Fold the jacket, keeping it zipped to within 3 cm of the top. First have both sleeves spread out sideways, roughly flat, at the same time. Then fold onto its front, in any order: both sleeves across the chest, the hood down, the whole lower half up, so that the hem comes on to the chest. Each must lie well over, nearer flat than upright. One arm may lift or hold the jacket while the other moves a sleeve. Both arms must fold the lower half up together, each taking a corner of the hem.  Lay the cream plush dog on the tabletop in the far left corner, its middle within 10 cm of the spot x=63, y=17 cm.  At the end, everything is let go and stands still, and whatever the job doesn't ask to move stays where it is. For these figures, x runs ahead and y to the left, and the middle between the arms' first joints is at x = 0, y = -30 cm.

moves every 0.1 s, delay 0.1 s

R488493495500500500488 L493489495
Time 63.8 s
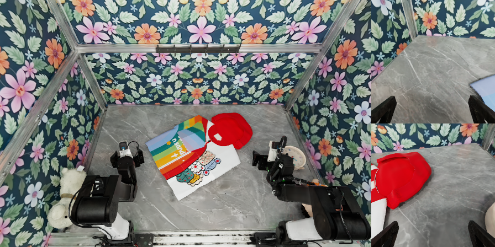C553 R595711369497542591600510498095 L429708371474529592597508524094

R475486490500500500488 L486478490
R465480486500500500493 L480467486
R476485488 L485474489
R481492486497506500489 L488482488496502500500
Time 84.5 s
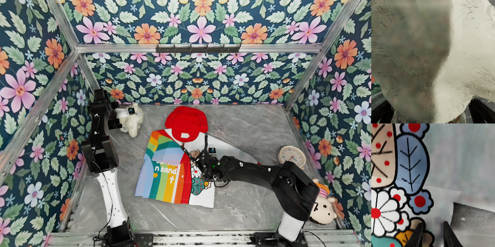C553 R531725345498593536600501503027 L408712422505588547517545412094

R499499502
R499499502
R499499502
R499499502
R499499502
R499499502
R499499501
hold
R499499502
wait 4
R499499501 L501486495
R498499501500498500490 L502472491
R498499500 L503458487
L502458489
R498500500500497500490 L508454486
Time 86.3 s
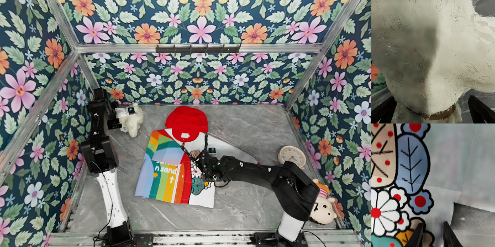C553 R531725345498593536600501503027 L408708420505589545518544412094

R498499500500497500490 L514457481
R497500499500496500490 L519460478
R497500498500496500490 L527472475
R498500498500496500490 L536486475
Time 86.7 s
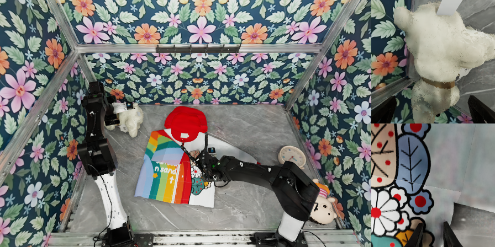C553 R531725345498593536600501505027 L411694415505587548518547413094

R498500497500496501490 L541497475
R498500497499496501490 L527496488
R498501496499496501490 L524494492503498502496
R499503495499496500490 L524493492503497503500
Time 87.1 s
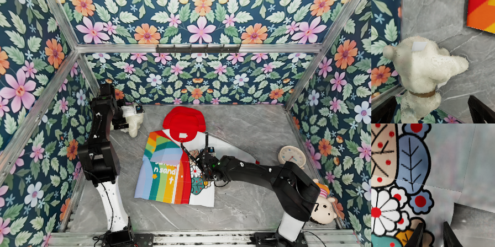C553 R530724346497593537600501507027 L424693407508590544516542411094

R499504494498496500490 L530495485502497503500
R499504494498497500490 L523491491503498503500
R499504494498497500490 L526490492504498502500
R499504493498497501490 L525492491503497502500
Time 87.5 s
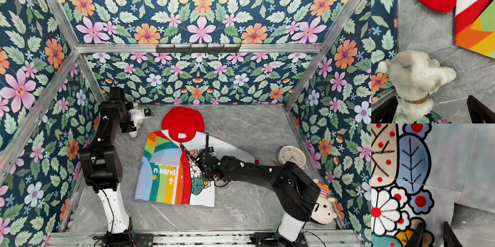C553 R530724346496593537599500510027 L435692402508589544515543411091

R498504493498496501490 L530496485502497502500
R498504494498497501490 L522495490502497502500
R497502496498497500490 L525496489501497504495
R497501497499497500490 L525498489500497505495
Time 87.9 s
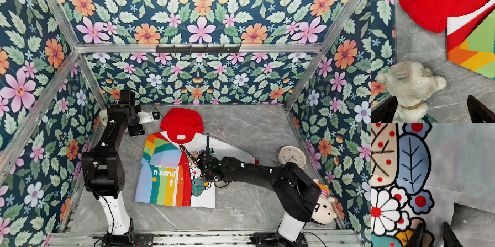C553 R530725345495593536599501512027 L446692397508589544515543411090

R498501497499497500490 L529502483498497506500
R499501498 L521501487498497505500
L520504484496497507500
L518508480492497509500
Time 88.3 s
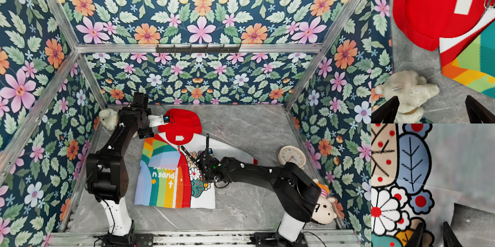C553 R529725344493593535599501515027 L455692393506590543513542410087

L521514474489498512500
L524519469485499515500
L524522469483499517500
L513521477485498515500
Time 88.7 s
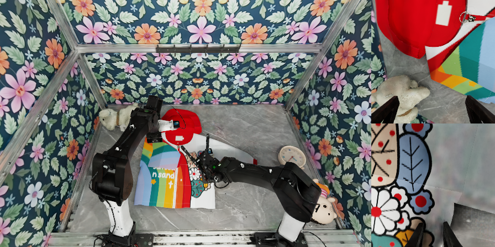C553 R529725344493593535599501516027 L466694385498594535508535407087

L510525477483497516500
L510528474481498518500
L507523479484498516500
L510523476484499517500
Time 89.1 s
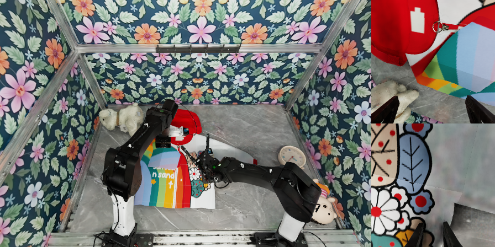C553 R529725344493593535599501516027 L474700379488597522504523403087

L508521475484499517500
L507520477485499517500
L502517482488499514500
L499515483488499513500
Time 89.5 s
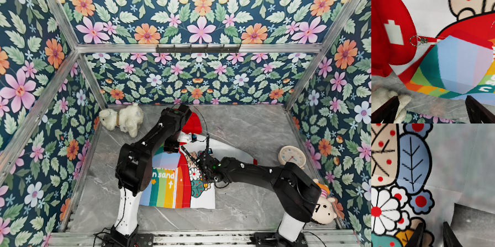C553 R529725344493593535599501516027 L479704374479597512501513401087

L497511485490499512500
L499511487490500511500
L499512486490501511500
L499512487491501511500
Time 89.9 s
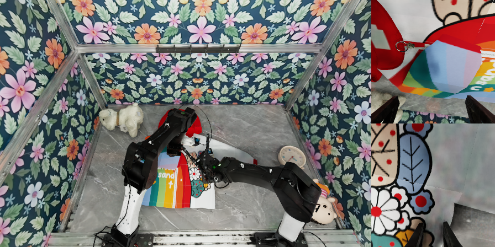C553 R529725344493593535599501516026 L482707370473596505501505400087

L498511488491501510500
L497510489492501510500
L497510490492501510500
L496509490492501510500
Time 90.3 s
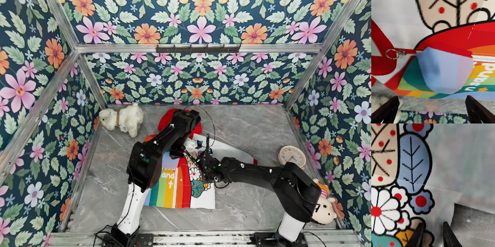C553 R529725344493593535599501516026 L484709368470595501500501400087

L495508492493501509500
L493507493494501508500
L492506494495500507500
L492505495496501507500
